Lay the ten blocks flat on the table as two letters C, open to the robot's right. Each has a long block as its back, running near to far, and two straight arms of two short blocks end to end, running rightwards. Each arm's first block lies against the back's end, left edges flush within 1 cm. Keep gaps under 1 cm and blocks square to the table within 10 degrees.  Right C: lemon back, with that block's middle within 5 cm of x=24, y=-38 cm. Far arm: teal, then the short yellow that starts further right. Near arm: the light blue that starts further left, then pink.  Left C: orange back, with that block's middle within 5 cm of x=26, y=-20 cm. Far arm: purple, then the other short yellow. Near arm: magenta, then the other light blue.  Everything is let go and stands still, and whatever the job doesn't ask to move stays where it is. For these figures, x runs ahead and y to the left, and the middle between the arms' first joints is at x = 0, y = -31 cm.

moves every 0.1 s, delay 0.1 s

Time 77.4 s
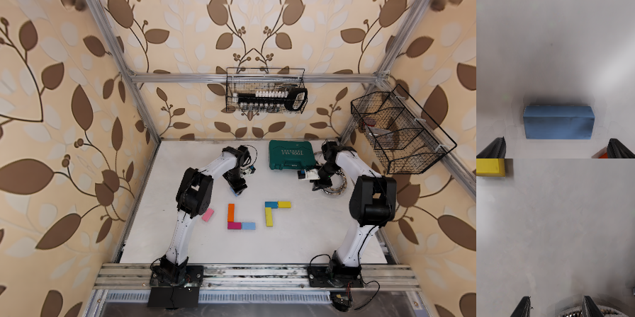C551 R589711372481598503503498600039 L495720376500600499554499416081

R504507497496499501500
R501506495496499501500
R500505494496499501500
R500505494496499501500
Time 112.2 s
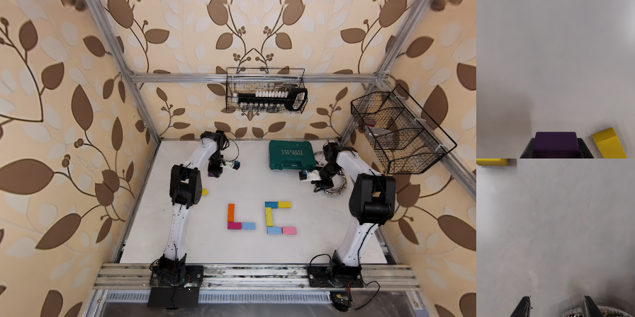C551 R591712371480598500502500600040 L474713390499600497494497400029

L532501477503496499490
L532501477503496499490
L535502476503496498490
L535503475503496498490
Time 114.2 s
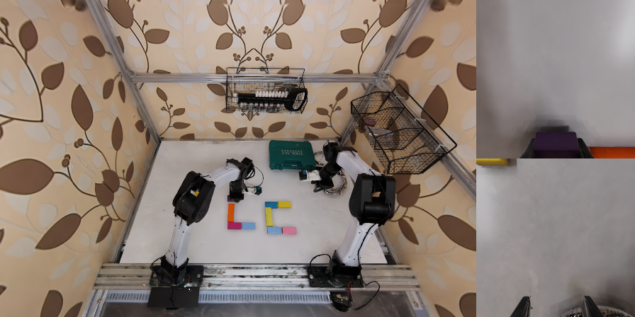C551 R591712371480598500502500600040 L497726363499600498498498400029

L505500493
L506498495
L506498498
L506499500
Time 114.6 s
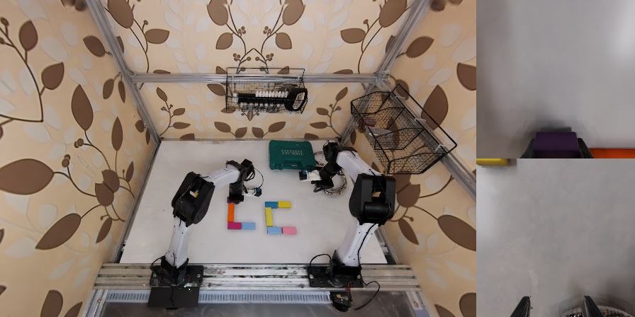C551 R591712371480598500502500600040 L497726361499600499498499400029

L505500500
L505501499
L505501500
L505500499
L503500499
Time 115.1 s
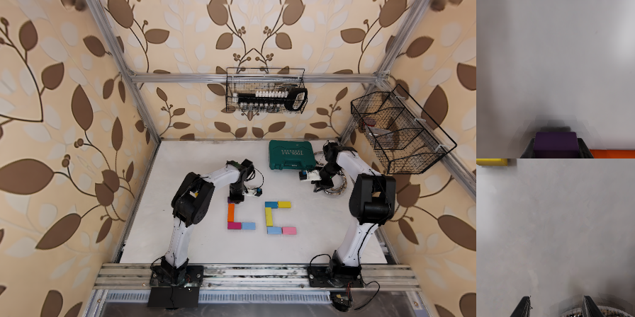C551 R591712371480598500502500600040 L498726361500600499498499400029

hold
hold
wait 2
L500500500500500500514
L500500500500500500514
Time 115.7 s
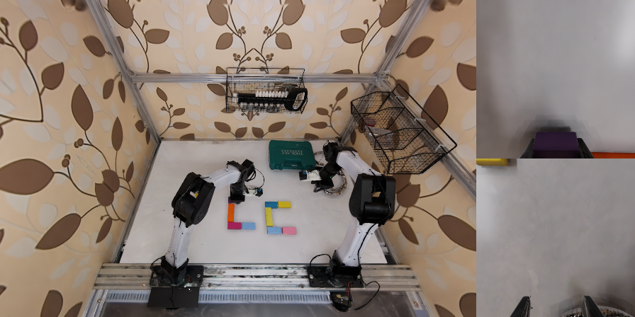C551 R591712371480598500502500600040 L498726361500600500499500400029

L500500500500500500513
hold
hold
hold
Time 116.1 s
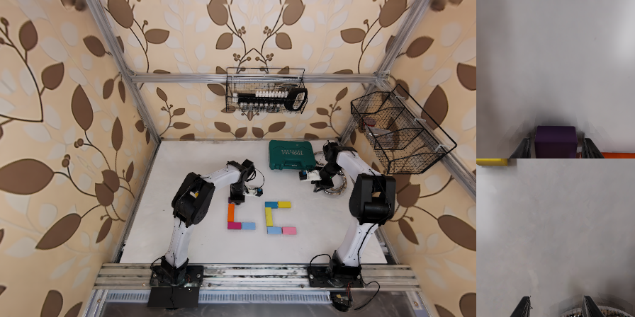C551 R591712371480598500502500600040 L498726361500600500499500400041

L500489500
L500477500
L499466500500498500500
L499457502500496500500
L485464504500491500500
L470475505499487501500
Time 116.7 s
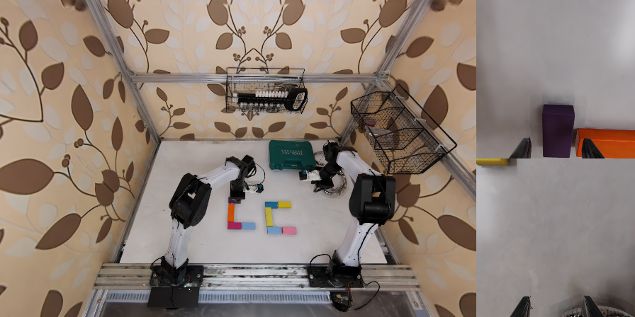C551 R591712371480598500502500600040 L499716362502600502501502400041

L456488505497486502500
L448497507497486502500
L449502506497487502500
L453504506498489502507
